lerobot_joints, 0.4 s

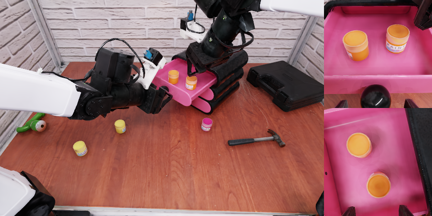R joints 36 100 97 -60 1 0, 346 -54 211, 36 25 -90, 58 -82 1, 44. L joints -36 77 36 14 5 3, 312 51 154, 65 -60 -46, -68 -74 -1, 57. Camera -128 33 502, 73 2 -68, 2 -100 -1
{"right_j1.pos": 35.8, "right_j2.pos": 100.4, "right_j3.pos": 97.2, "right_j4.pos": -60.0, "right_j5.pos": 0.8, "right_j6.pos": 0.4, "right_grip.pos": 49, "left_j1.pos": -36.4, "left_j2.pos": 77.3, "left_j3.pos": 35.9, "left_j4.pos": 14.2, "left_j5.pos": 4.9, "left_j6.pos": 3.4, "left_grip.pos": 65}

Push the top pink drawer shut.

{"right_j1.pos": 37.6, "right_j2.pos": 88.2, "right_j3.pos": 84.0, "right_j4.pos": -53.5, "right_j5.pos": 1.6, "right_j6.pos": 1.5, "right_grip.pos": 50, "left_j1.pos": -36.4, "left_j2.pos": 77.3, "left_j3.pos": 35.9, "left_j4.pos": 14.2, "left_j5.pos": 4.9, "left_j6.pos": 3.4, "left_grip.pos": 66}
